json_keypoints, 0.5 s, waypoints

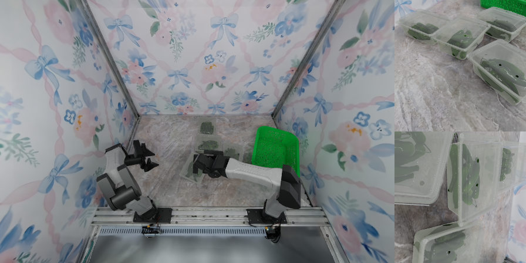R 258 -63 154, 71 -7 -70, 70 -5 72, 74. L 263 316 125, 42 -81 -41, -88 -47 0, 73. Camera -126 59 886, 62 1 -78, 1 -100 -1
{"right": {"points": [172.3, -55.2, 237.3, 225.1, -60.8, 119.9, 290.6, -65.2, 187.2]}, "left": {"points": [211.6, 412.3, 174.3, 221.4, 294.0, 124.6, 303.6, 337.4, 124.6]}}

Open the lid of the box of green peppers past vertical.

{"right": {"points": [211.4, -71.3, 225.6, 233.7, -74.2, 98.7, 313.7, -80.1, 147.8]}, "left": {"points": [211.5, 412.2, 174.4, 221.2, 293.9, 124.7, 303.5, 337.2, 124.8]}}
